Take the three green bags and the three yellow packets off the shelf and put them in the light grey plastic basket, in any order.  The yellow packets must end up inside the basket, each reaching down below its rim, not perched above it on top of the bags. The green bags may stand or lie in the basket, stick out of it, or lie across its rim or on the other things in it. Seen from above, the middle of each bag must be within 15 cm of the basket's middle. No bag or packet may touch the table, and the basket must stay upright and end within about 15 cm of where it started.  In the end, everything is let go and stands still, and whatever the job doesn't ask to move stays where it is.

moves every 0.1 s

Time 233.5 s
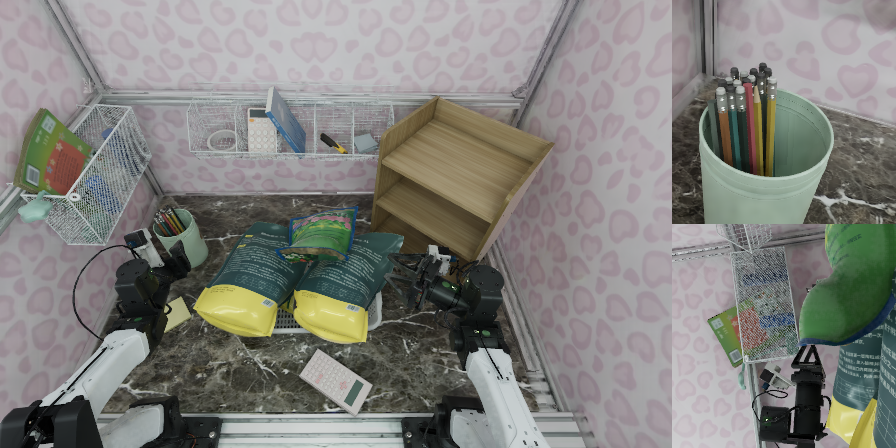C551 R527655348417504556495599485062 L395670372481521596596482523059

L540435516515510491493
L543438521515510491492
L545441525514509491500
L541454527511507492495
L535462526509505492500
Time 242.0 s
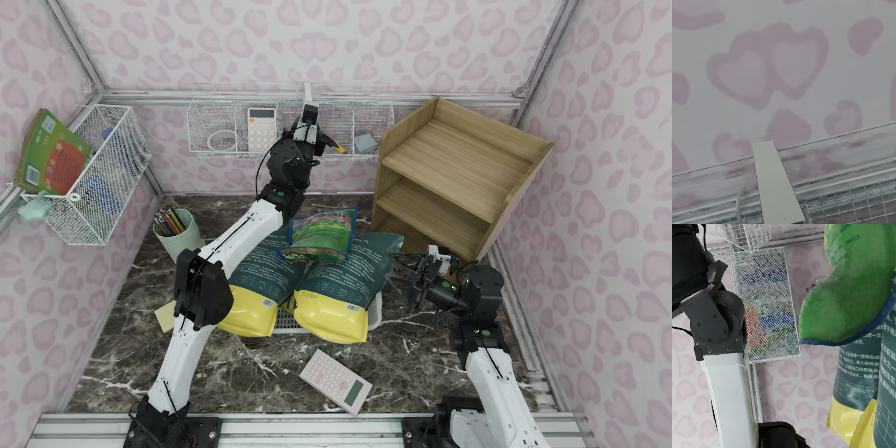C551 R527655348417504556495599485062 L481618435511470595597525497015

hold
hold
hold
hold
L502501501500499502507
L505502501500499504507
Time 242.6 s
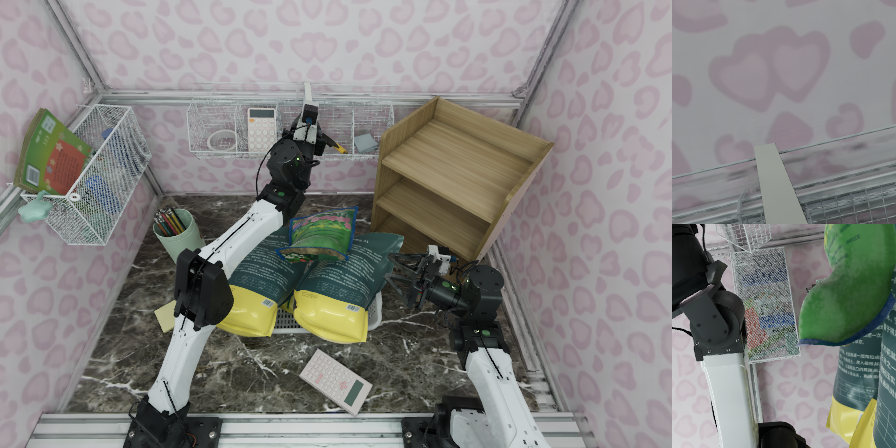C551 R527655348417504556495599485062 L481617435510469595597525498019

L504502501500499504528
L504503500499499503524
L503503500499500502513
L502503501
L502503501
L502503501
L501504490498500500500
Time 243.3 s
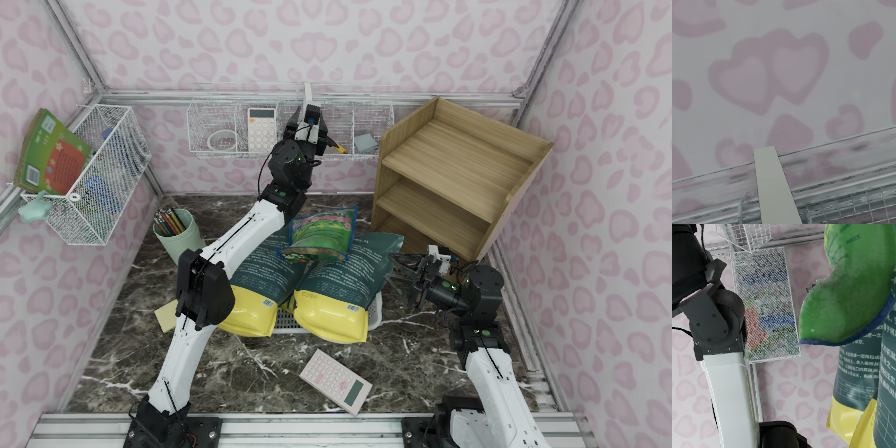C551 R527655348417504556495599485062 L482618435510469595596526499045

L500504479496501498500
L497504464495501496500
L490484450498502492500
L484462452504501489500
L470452457506500486500
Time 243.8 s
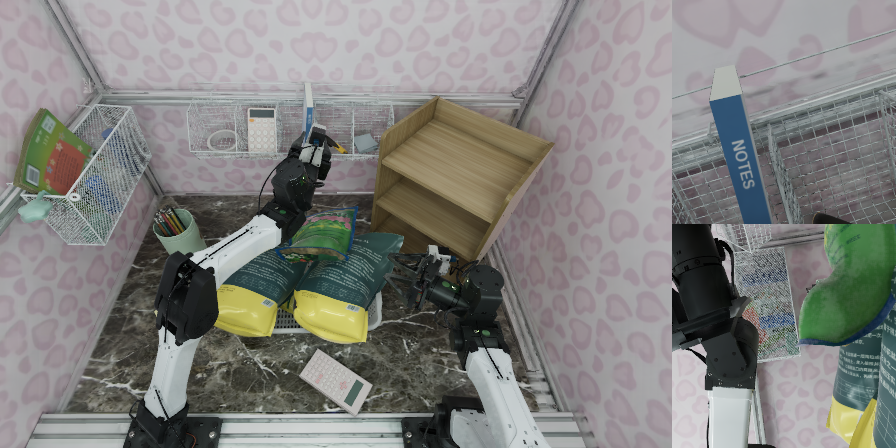C551 R527655348417504556495599485062 L484628424513481597596528493045

L459460464505500486500
L456476469501500488500
L452482473500500489500
L449482475500500489500
L450482475500501489500
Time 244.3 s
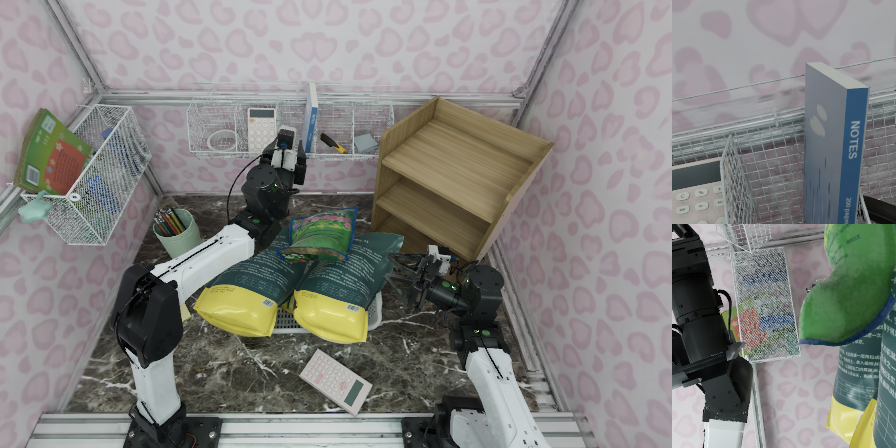C551 R527655348417504556495599485062 L469625415509483598598519495045

L452481473500501489500
L454483473500502489500
L455488473498503490500
L457492475497503491500
L462494477497503493500
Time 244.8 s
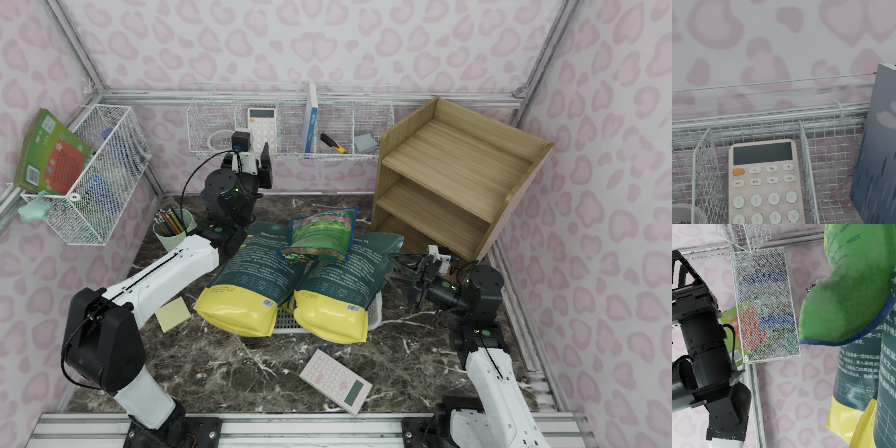C551 R527655348417504556495599485062 L451621407505484599600509496045

L469495479497503494500
L475497482498504494500
L481498484498504495500
L483499486498503496500
L486498487498503496500
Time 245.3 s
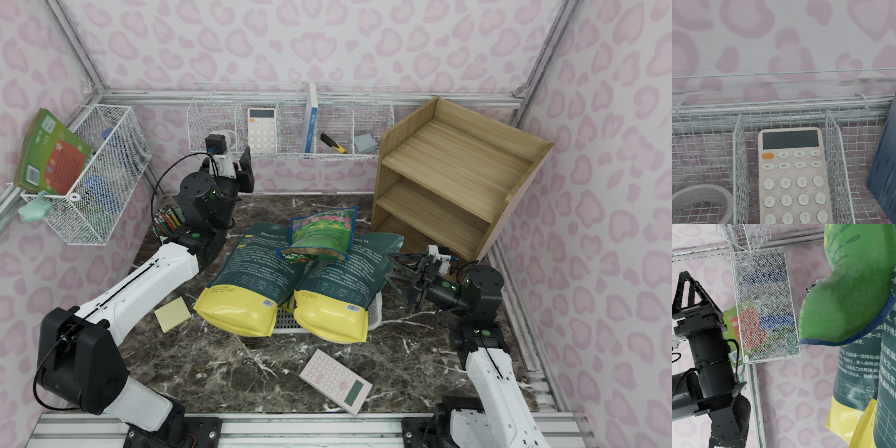C551 R527655348417504556495599485062 L442621403506487599600505495045

L487496487499502496500
L487496487500502497500
L487496487500502497500
L487496487500502497500
L487495487500502497500
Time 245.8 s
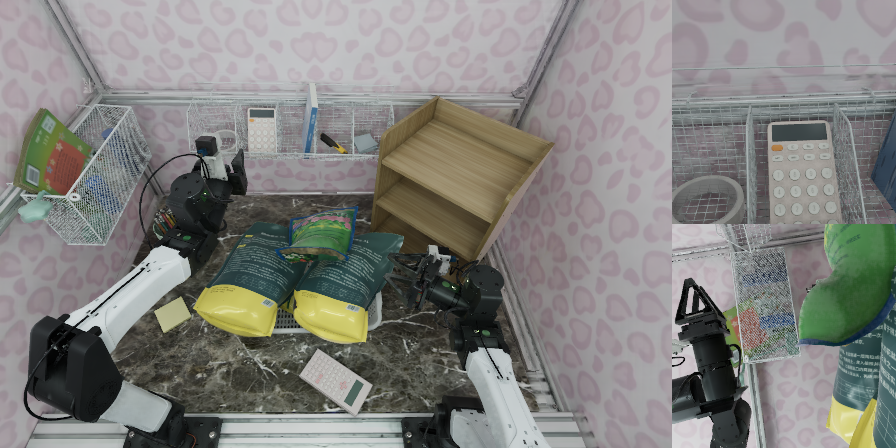C551 R527655348417504556495599485062 L439622402506489599600503494045

L491495488500502497500
L493495490
L495496491
L495496491
L495496491
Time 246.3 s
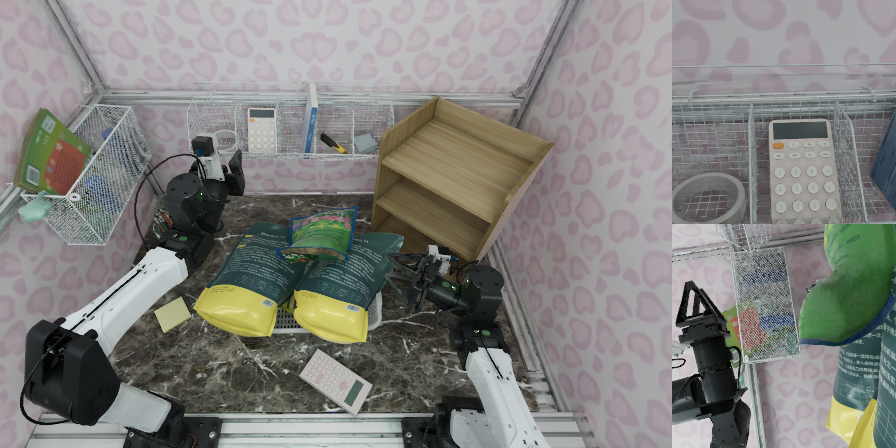C551 R527655348417504556495599485062 L438622401507489599600502493045

L495495491
L495495493
L497495495
hold
L501502500
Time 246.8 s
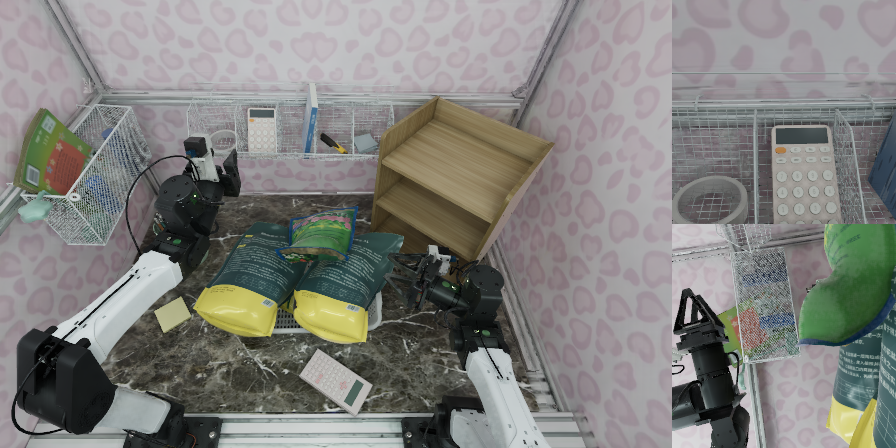C551 R527655348417504556495599485062 L437620398508488599600500492045

L501503501
L500502501
hold
hold
hold
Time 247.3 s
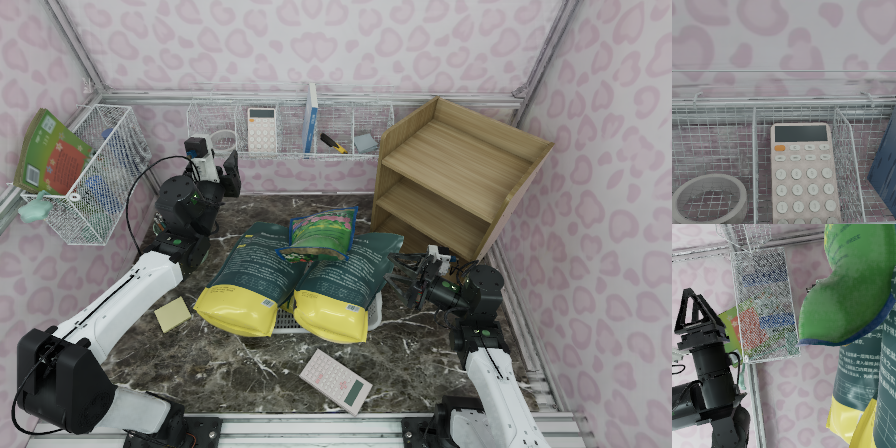C551 R527655348417504556495599485062 L437620398508488599600500492045

hold
hold
hold
hold
hold
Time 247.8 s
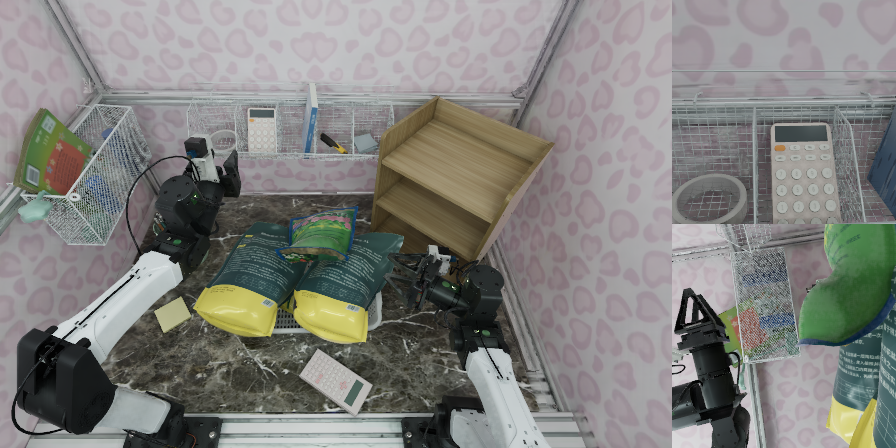C551 R527655348417504556495599485062 L437620398508488599600500492045

hold
hold
hold
hold
hold
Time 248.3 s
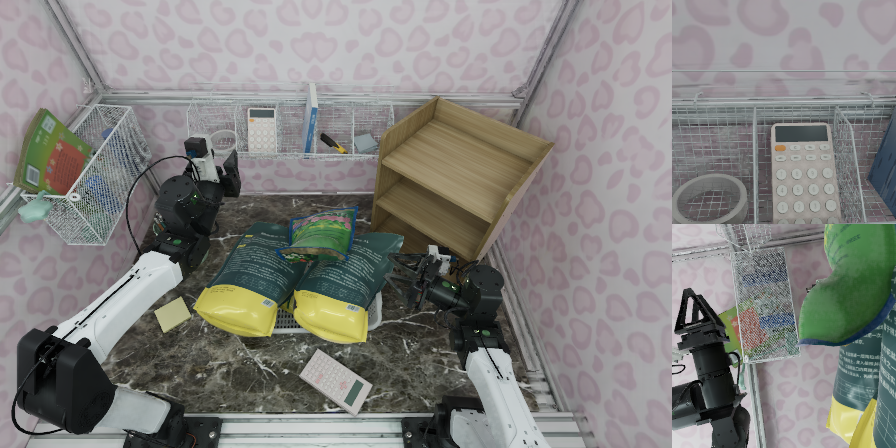C551 R527655348417504556495599485062 L437620398508488599600500492045

done
